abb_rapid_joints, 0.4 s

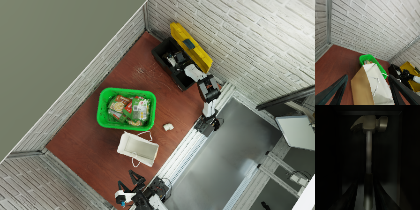R joints -23 110 68 -25 -5 -9, 400 -459 22, 39 -8 -92, -22 -98 -1, 33. L joints -5 29 66 -48 9 -27, 185 258 393, 95 -23 -21, -11 -87 47, 88. Camera 171 26 1443, 11 -14 -98, -78 -62 0
T_ROB_R: MoveAbsJ [-22.6,110.0,68.0,-24.7,-5.2,-9.3], vmax, fine, tool0;
T_ROB_R: g_MoveTo 32.9;
T_ROB_L: MoveAbsJ [-4.9,29.1,65.6,-48.2,8.6,-27.5], vmax, fine, tool0;
T_ROB_L: g_MoveTo 88.4;

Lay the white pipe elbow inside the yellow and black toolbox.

T_ROB_R: MoveAbsJ [-20.2,102.8,79.2,-41.3,4.2,-11.0], vmax, fine, tool0;
T_ROB_R: g_MoveTo 34.1;
